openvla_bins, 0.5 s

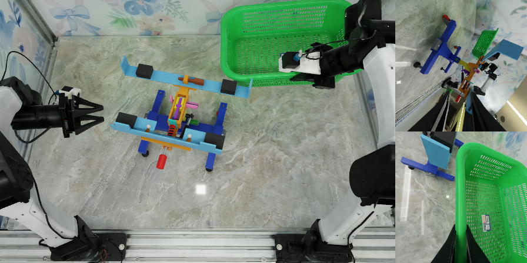R 253 -146 711, -48 8 87, -1 -100 9, 14. L -265 -47 731, 93 -8 36, 19 -73 -65, 38. Camera 844, -1 -39 -92

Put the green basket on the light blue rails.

90 128 73 141 131 131 0 128 128 128 128 128 128 104
